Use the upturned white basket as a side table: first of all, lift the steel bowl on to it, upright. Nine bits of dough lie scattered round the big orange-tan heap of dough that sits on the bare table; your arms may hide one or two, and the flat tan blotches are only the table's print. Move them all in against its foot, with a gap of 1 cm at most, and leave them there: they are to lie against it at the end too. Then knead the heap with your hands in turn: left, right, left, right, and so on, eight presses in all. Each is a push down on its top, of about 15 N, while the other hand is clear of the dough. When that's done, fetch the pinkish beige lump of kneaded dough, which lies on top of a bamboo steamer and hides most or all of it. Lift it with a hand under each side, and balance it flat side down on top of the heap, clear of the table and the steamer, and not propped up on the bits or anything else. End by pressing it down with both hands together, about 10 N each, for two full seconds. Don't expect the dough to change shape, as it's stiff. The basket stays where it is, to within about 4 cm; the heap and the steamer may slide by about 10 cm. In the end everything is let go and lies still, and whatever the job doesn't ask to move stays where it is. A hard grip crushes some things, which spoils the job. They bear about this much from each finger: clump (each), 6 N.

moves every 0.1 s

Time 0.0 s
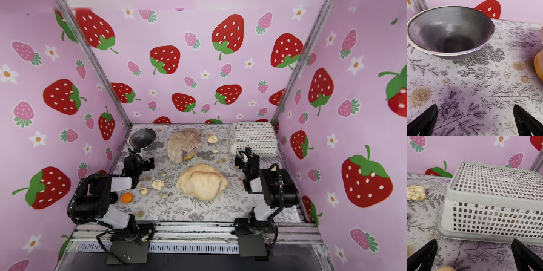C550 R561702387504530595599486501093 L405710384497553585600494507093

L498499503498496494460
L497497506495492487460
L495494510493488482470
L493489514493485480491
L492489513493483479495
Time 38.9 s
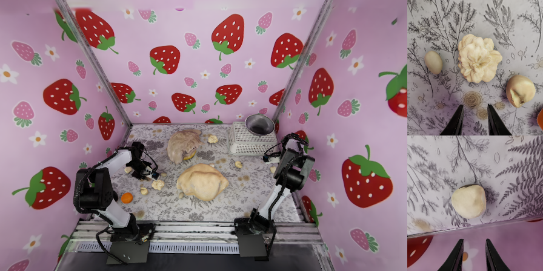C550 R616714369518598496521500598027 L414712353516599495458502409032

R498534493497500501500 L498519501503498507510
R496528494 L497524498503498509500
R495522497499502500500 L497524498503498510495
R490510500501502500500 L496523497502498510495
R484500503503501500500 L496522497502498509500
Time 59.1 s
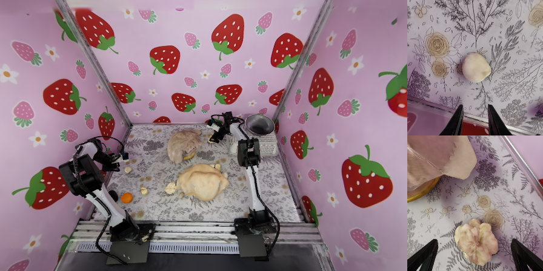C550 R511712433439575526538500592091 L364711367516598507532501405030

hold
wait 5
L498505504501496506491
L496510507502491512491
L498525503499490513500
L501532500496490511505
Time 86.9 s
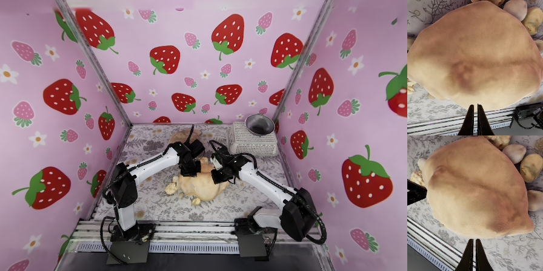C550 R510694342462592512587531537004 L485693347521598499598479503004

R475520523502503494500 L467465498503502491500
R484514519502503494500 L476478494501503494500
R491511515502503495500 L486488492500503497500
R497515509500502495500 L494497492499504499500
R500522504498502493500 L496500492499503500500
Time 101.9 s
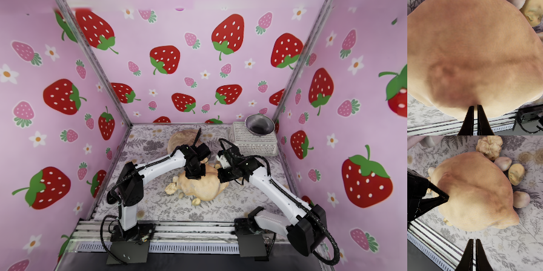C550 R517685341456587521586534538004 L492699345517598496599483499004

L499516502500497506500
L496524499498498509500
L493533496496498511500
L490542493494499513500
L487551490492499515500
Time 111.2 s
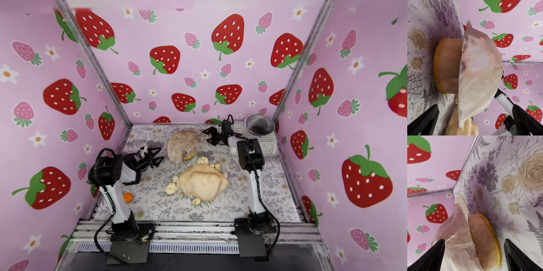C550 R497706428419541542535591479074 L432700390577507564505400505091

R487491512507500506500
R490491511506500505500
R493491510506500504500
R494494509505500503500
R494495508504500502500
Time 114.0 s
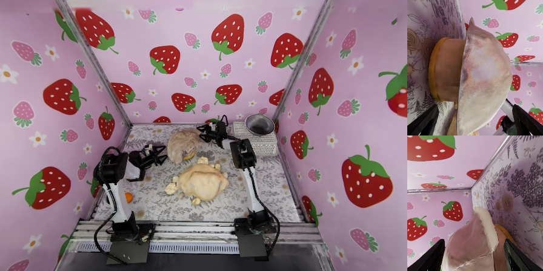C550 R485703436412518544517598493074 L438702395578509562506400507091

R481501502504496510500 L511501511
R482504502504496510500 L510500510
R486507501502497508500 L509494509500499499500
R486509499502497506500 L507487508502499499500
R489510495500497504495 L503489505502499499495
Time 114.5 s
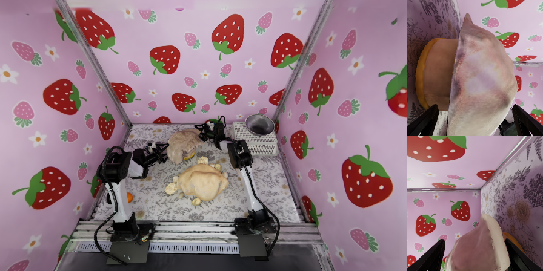C550 R482702439410507544507600498073 L442701398578509562506400506091

R491512494500497502495 L501493502501499499495
R490502493500497502495 L500488501501499499495
R489491493501496502495 L501482501502500499495
R489492492500496501495 L501481501502500499495
R490494491499496501495 L501479501502500499495
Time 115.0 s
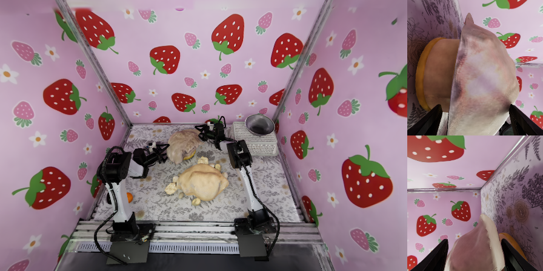C550 R481703439410507544507600497065 L442701398578510562507401508082

R490491490499496501495 L501475500502500499495
R490488489499496501495 L501472501502500499495
R490477490500496501495 L501467500502500499495
R490466490501496501495 L501464500501500499495
R490451491502496502495 L501459499502500499495
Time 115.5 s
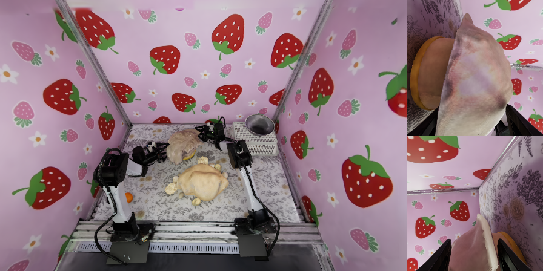C550 R481704438410510543508599493057 L442699398577514562507401514074

R490437492504497502495 L501447499505500499495
R491440492506497503495 L501443500509501499495
R491444493507497503495 L501442501512501499500
R492448494509497504495 L502446503514501499500
R493448495510497504495 L501446504515501499500
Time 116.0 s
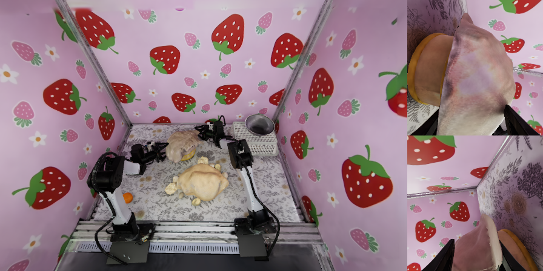C550 R481703438411515542510599486049 L442696397576519562507403522070

R493446496512497504495 L501445505517502499500
R494444496513497505495 L502444505519502499500
R494445497513497505495 L502444505520502499500
R494449497513497505495 L502443505520502499500
R494454497512497504495 L502444505520502498500
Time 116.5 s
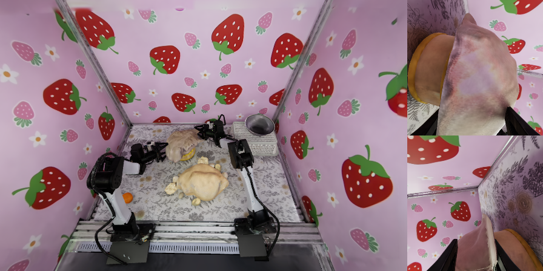C550 R481700437411514542510599487042 L442696397576520562507403523070

R495455497512497504495 L502444505520502499500
R495457497511497504495 L502445505520502499500
R495461497510497504495 L502446505519502499500
R495470496509497503495 L502453504517502499500
R494484496506497502500 L502463503514502499500
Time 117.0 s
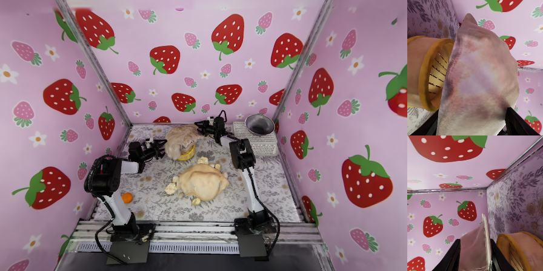C550 R481688438410508544507600497035 L442687398576514563507401513070

R494499496502497501500 L502475502510501499500
R494510496498497500500 L502484502507501499500
R494516495496497499500 L501488502505500499500
R494517495496497499500 L500489502505500499500
R494517495496497499500 L500490502505499500500
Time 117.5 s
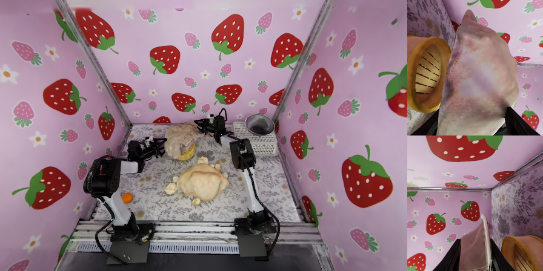C550 R481685439410504544505600501034 L442684398578510562506401509070

R495516496496497499500 L500491503505499500500
R495516496496497499500 L500493503504499500500
R495516496496497499500 L500495502503499500500
R495517495495497499500 L500497502
R495518495495497499500 L500498502
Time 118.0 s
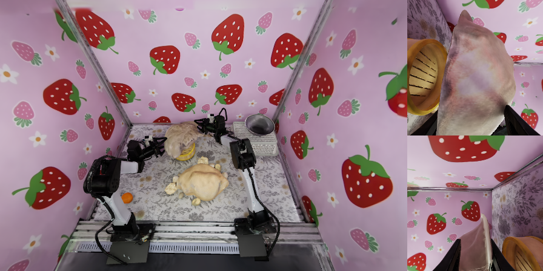C550 R481684439410504544505600502034 L442682398578508562505400506070

R495518495495497499500 L500499502
R495518495495497499500
R495518495495497499500
R495518495495497499500
R494518495495497499500
R494518495495497499500
R495518495495497499500
R495518495495497499500
R495518495495497499500
R497513490498496499500 L501498497501497501500
R499508485500495499500 L502496493502495501500
R502508479500494499500 L506496486502494500500
R505509473500494499500 L511502479501494500500
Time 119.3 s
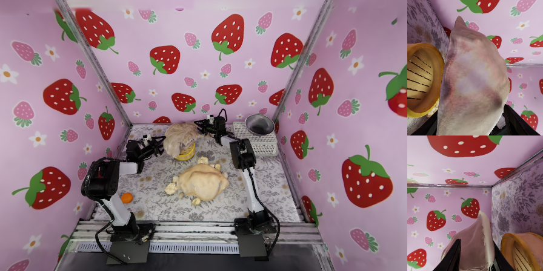C550 R481686436409504540505600502034 L442679397574505567505400503070

R510505470500495499500 L517509472498495500500
R514496472501496499500 L522512467498496500500
R515489472503497499500 L524509465499497500500
R515488472504497500500 L523506465500497500500
R515490471503497500500 L522506466500497501500
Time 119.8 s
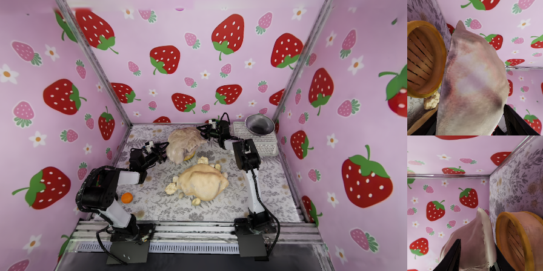C550 R486687425406505534505600501034 L448680386570507572504400505070

R514496471502497499500 L521507466500496500500
R514500472501498499500 L519508468499495500500
R515501472501498499500 L516509469499494500500
R515502473501499499500 L514511470498493501500
R517502474501499498500 L512513471497492501500
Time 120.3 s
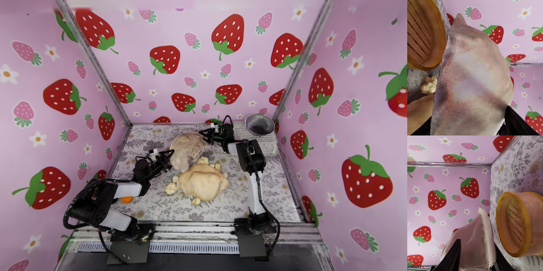C550 R490686414404504527504600501034 L458680373567507574505400505069

R517502474501499498500 L511514472496492502500
R517503474501499498500 L510515473496491502500
R517505474 L509517473496491502500
R517507473500500498500 L508519474495490503500
R517509473499500498500 L507519475495490503500
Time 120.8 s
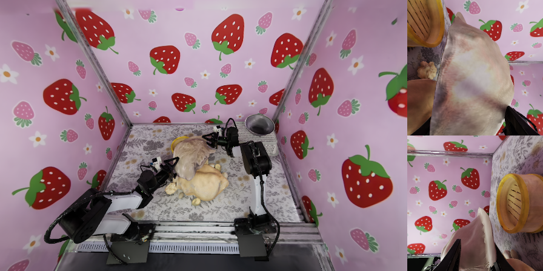C550 R495685404402504521504600503034 L465680361563506577504400504069

R516508474499500498500 L507518476495490503500
R516509474499500498500 L506518477495490503500
R517510474499500498500 L505519477495489503500
R517514473497500497500 L508518479495489503500
R517516472495501497500 L510517481496489503500
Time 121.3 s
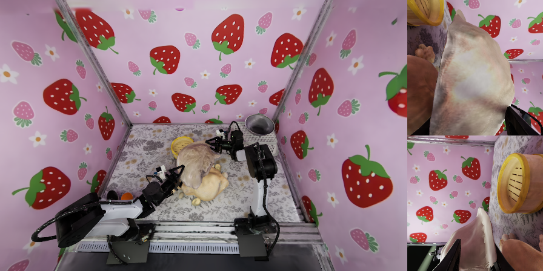C550 R500684394401503514504600504034 L474679349560505580503400504069

R516516472495501497500 L509516481496489504500
R516516473494501497500 L509516481496489504500
R516517473494501497500 L510513481497490502500
R517517475494502497500 L511511483497490501500
R515518482494504497500 L507510492498491502500
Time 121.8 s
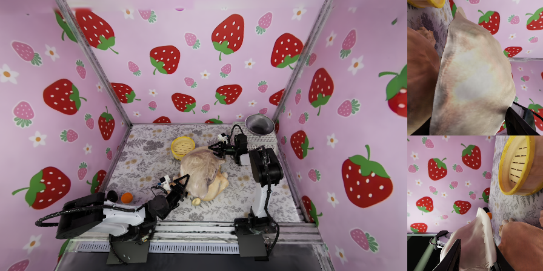C550 R504684383400503508504600506034 L481679336557504582501400504069

R514519486494504497500 L506511495498492502500
R513521490493506497500 L505513497498493502500
R513523490493506497500 L506514497498494502500
R512522492493506497500 L505514499498495502500
R510522496493507497500 L504514500498496503500
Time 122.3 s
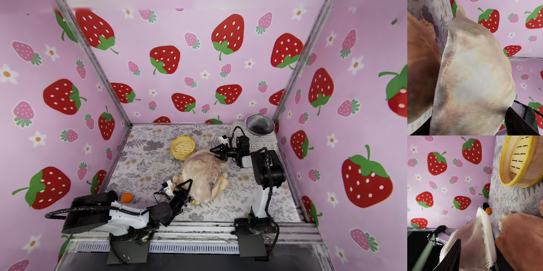C550 R506684379400503505503600506034 L484679331555504583501400504069

R509523498493507497500 L503515501498496503500
R509524499493508497500 L503516501497497504500
R509524500492508497500 L504518500497498504500
R509524501492508497500 L504518500497499504500
R509524503492509497500 L504519501498499505500
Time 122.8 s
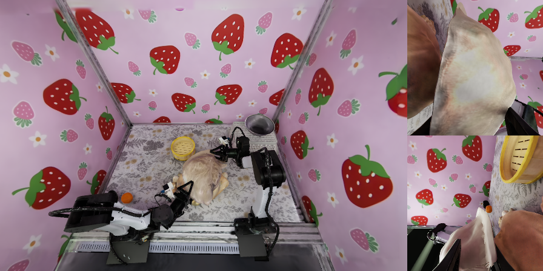C550 R506684377400503503503600506034 L485679329555503584500400504069

R509524504492510497500 L504520502498500506500
R509524505492510497500 L503520503498499507500
R509524505492511497500 L502520504498499507500
R508524506492511497500 L502520505498499507500
R508524506492511497500 L501520505498499507500
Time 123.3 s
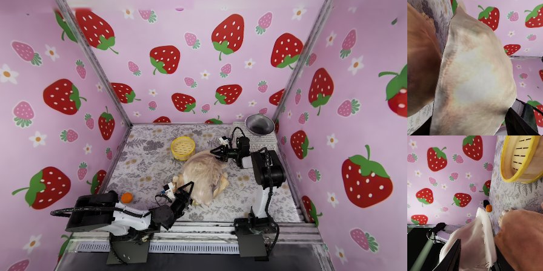C550 R506684377400502502503600507034 L486679329555503583499400504069

R508524506492511496500 L501519505498499507500
R508525506491511496500 L501520505498499507500
R508525506491511496500 L501520505498499507500
R508524506491511496500 L501520505498499507500
R508524506491511497500 L501520505498499507500
R508524506491511497500 L501520505498499507500
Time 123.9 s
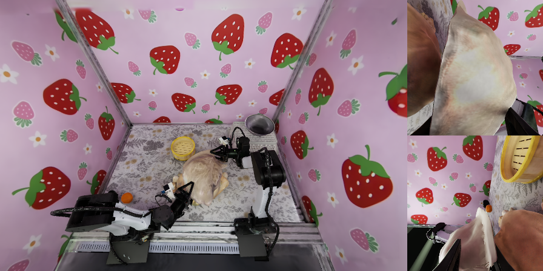C550 R506684377400502502503600508034 L486679329555503583499400504069

R508524506491511497500 L501520505498499507500
R508525506491511496500 L501520505497499507500
R508525506491511496500 L501520505497499507500
R500500500500500500500 L500500500500500500500
hold
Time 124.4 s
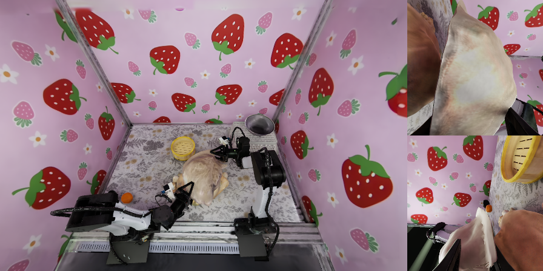C550 R506684376400502501502600508034 L486679328556502583499400504069

hold
R504505502498503499500 L499506504
R506509503496505499500 L498510506499498504500
R506510503496505499500 L498511506499498504500
R506511503495505499500 L497511505499498505500
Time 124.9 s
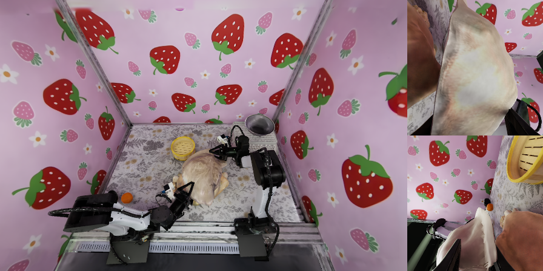C550 R505682376400501499501599512034 L487677328558500582495400504069

R505511502495504499500 L497511504500498505500
R503509502495503499500 L498510503500498505500
R502507502496503499500 L498509502500498504500
R500505501496502499500 L498507501500498504500
R500504500497501500500 L499505500500499503500
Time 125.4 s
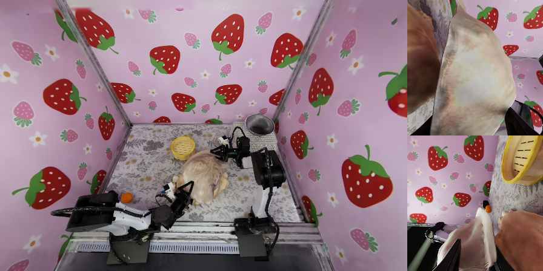C550 R506684377400502503502600510034 L486679329555502583497400504069

L500503499
L501503498
L501502498
L501502498
L501502498
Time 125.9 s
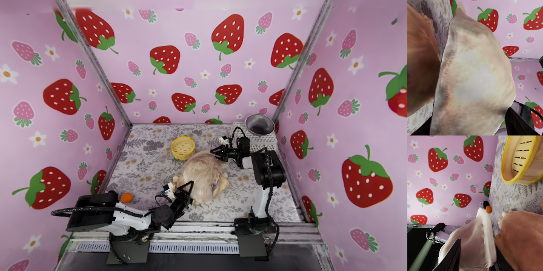C550 R506684377400502503502600508034 L486679329554502584497400504069

L501502498
L501502498
L501502498
L501502499
R502509502500501499500 L504505499500503501500
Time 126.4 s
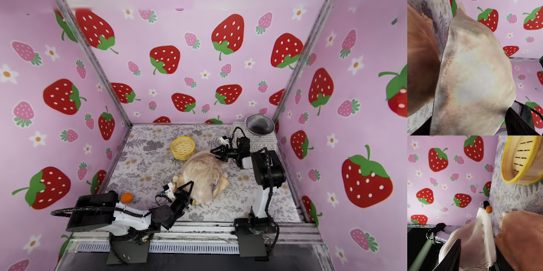C550 R506684377400502503502600509034 L486679329554502584497400504069

R505517503499503498500 L507508500499504500500
R507521504499505498500 L509511501498505500500
R510523504499506498500 L512512502498505499500
R509521505498507498500 L512511503498505498500
R508518505499506498500 L513509502499506498500
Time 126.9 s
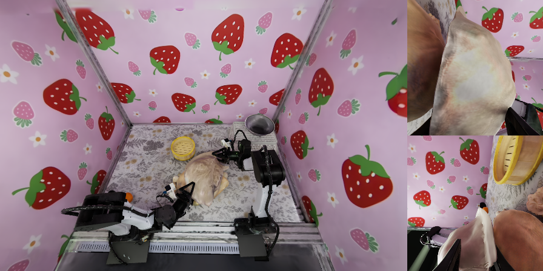C550 R509690377400503507504600508034 L487684330554505584500400506069

R505512505500505498500 L512504501499506497500
R503510504500504498500 L512502500499506497500
R503510504500504499500 L512502500499506497500
R503511504499504499500 L512502500499506497500
R501506503500503499500 L510503499499505498500
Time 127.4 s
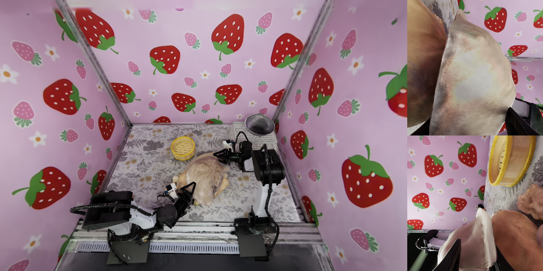C550 R511693377401504510505600507034 L487687331555507584502400507069

R499499503 L507502498499505499500
R498497502 L507500497499505499500
R498497502 L507501497499505499500
R498498502 L507501498499505499500
R498498502 L507501498499505499500
R498498502 L507501498499505499500
R498497502 L507501498499505499500
R498497502 L507501497499505499500
R498497502 L507501498499505499500
R498497502 L507501498499505499500
R498498502 L507501498499505499500
R498498502 L507501498499505499500
R498497502 L507501497499505499500
R498497502 L507501498499505499500
R498497502 L507501498499505499500
R498497502 L507501498499505499500
R498497502 L507501498499505499500
R498501502 L505504497499505499500
R497504502 L503507497499505499500
R497506502 L503510497499505499500
R497509502 L503512497499505499500
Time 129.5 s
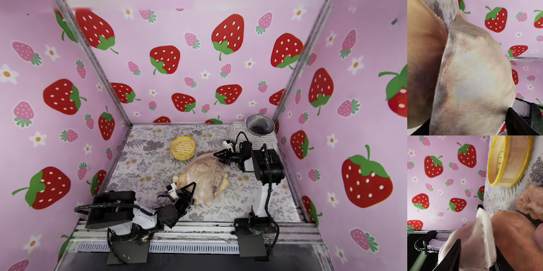C550 R511693378401504510505600507034 L487688332554506584502400506069

R497510501 L503512497499505500500
R497509501500501499500 L502512496499505500500
R496508501499501499500 L502511496499505500500
R496508500498501499500 L502511496499505500500
R495503499499501500512 L503510496499505501512
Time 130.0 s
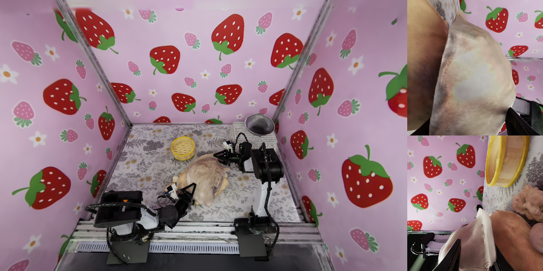C550 R511695378401504510505600507036 L488690332555505584501400506071

R495498499500501500512 L503509497498505501512
R494496499501501500507 L502510497498505502508
R495497499 L499515498498504505500
R495499499 L498514498498503504500
R496503499498502499530 L498512499498502503511
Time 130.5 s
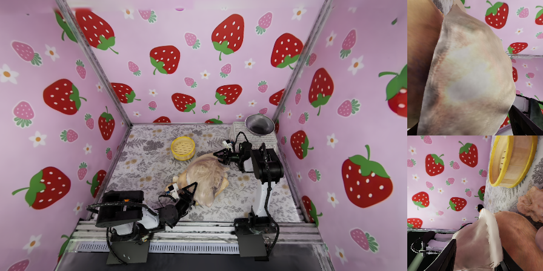C550 R511693378400503509504599511052 L489690331558504581499400506083

R498507500498502498530 L498509499498501502511
R500511501496503498516 L498509500498500503506
R502513503495504498500 L498511500498500504500
R502512503494504498500 L497513500499500505500
R502512503494504498500 L495514500499499506500
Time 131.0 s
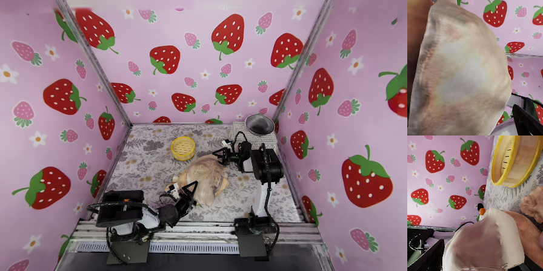C550 R510692377400503508504599513075 L490688331559502581495400506091

R502512503494504498500 L495515500499499507500
R502512503494504498500 L495516500498499508500
R502512503494504499500 L495517500498499508500
R502511503494504499500 L495516500498499508500
R502510503494504499500 L495514500499499506500
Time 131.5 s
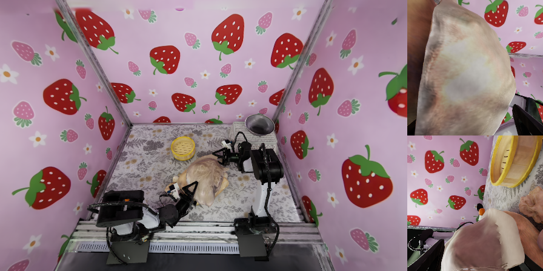C550 R510693377400503509504599513075 L490689331559504580497400507091

R502509503494503499500 L495511500499499505500
R501508502495502499500 L495508500499499503500
R501506501496501499500 L496505500
R501504501 L497504500
R501503500 L498504500
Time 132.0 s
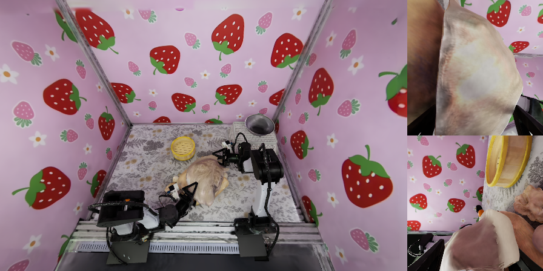C550 R510695377401505511506599508075 L490691331559505580499400507092

L498503500
L499503500
L499503500
L500503500
L500502500
L500502500
L500502500
L500502500
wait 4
R500499500501500501507 L501498500
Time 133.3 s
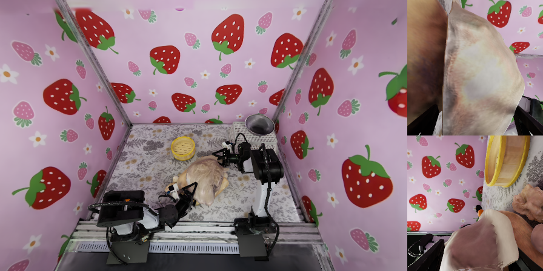C550 R510695377401505511506600508076 L489691331559506581500400508092

R500499500501500501507 L502494500
R500499501500500500505 L503491501
L504489501
L505489501
R500500502500501500508 L503491501
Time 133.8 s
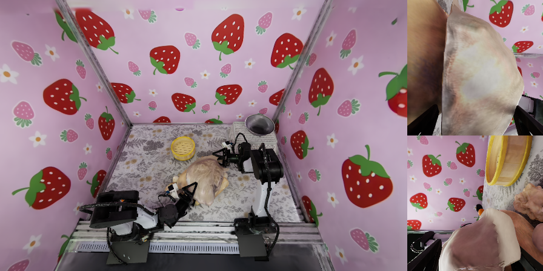C550 R510695377401505510505600508084 L489691331558509581504400508092

R500500502500501500508 L502493500501500498500
L502492500501500497500
L502491500501500496500
L502491500501500496500
L502491500501500496500
L502491500501500496500
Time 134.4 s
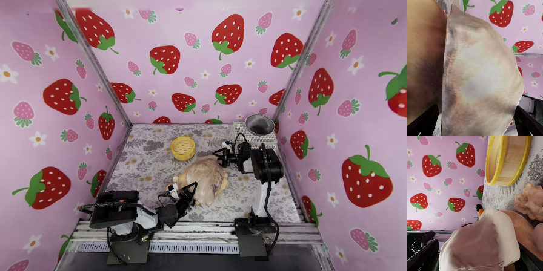C550 R510695377401505510505600507089 L489691331558509581504400508092

L502491500501500496500
L502491500501500496500
L502491500501500496500
L502491500501500497500
L502491500501500497500
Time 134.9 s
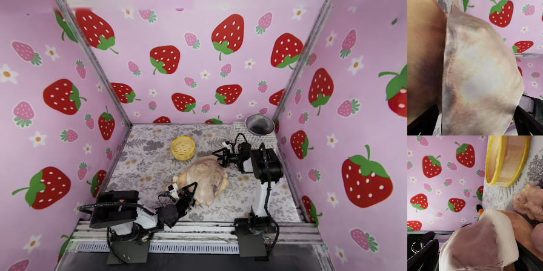C550 R510695377401505510505600507089 L489691331558509581504400508092

L502492500501500497500
L502492501501500497500
L502493501501500497500
L502493500
L502493500
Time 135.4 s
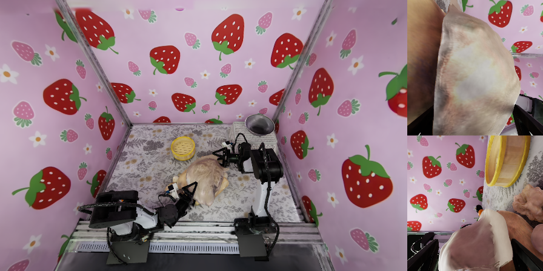C550 R510695377401505511505600507089 L489690331558508581503400508092

L501495500
L500497501
hold
hold
hold
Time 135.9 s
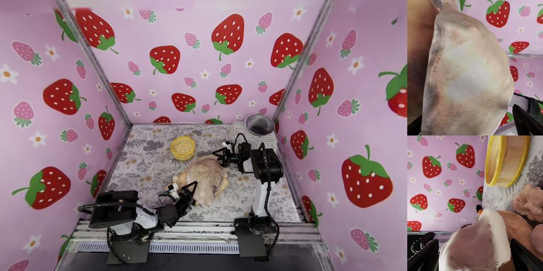C550 R510695377401505511505600507089 L489689331559506581500400507092

hold
hold
R510499499501503498500 L494502491500497501500
R520500498500506497500 L488502483499494501500
R528499497499509495500 L481502476499491501500
R533499497499510494500 L475504476499488501500
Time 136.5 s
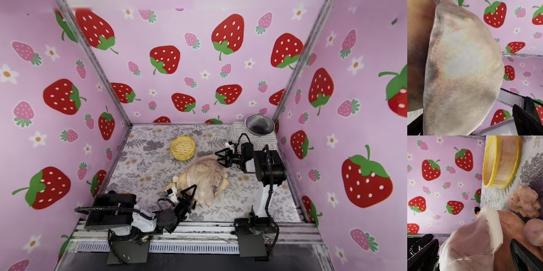C550 R515695378402507516509599508089 L488686325557504582498400507092

R532500496498510494500 L470510479498486503500
R531504493497509494500 L468512480498485504500
R529501491495509494500 L467510481499484504500
R528495490495508495500 L467509481499484505500
R516481489496505496500 L472498489499488507500
